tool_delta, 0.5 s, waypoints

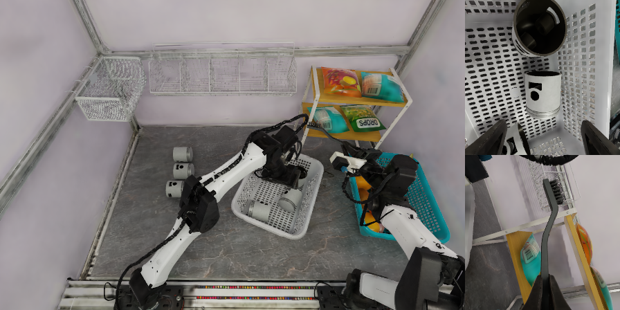R 353 579 505, -37 5 93, 31 -94 17, 8. L 175 722 457, 42 91 1, 77 -35 -53, 75. Camera 852, -1 78 63, 100 2 0

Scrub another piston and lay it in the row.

R500500500500500500492 L493497556497509499499
